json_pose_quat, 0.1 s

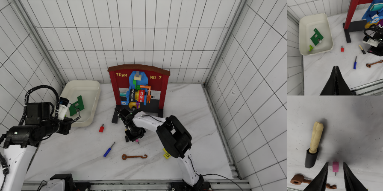R 271 -18 12, 1 1 -100, 53 -85 0, 34. L 247 283 257, 64 -15 -76, -25 -97 -2, 0. Camera -120 -62 880, 64 0 -76, 0 -100 0
{"right": {"position": [0.271, -0.018, 0.012], "rotation": [0.004, -0.962, -0.274, -0.004], "gripper": 0.034}, "left": {"position": [0.247, 0.283, 0.257], "rotation": [0.034, 0.929, -0.120, 0.348], "gripper": 0.000}}

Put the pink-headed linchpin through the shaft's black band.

{"left": {"rotation": [0.033, 0.929, -0.119, 0.348]}}
